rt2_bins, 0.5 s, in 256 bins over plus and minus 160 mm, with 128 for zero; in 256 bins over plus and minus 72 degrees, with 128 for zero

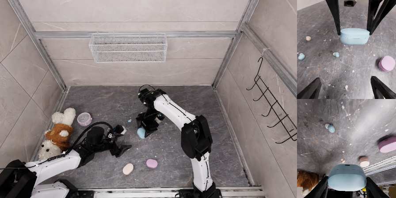R 286 -31 138, -23 33 -91, -81 -58 -1, 59. L 248 63 107, 42 -76 -50, -85 -52 7, 83. Camera -122 -53 891, 64 -1 -77, -1 -100 0

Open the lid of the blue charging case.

0 125 129 130 129 129 124 104 129 126 126 126 127 127 25
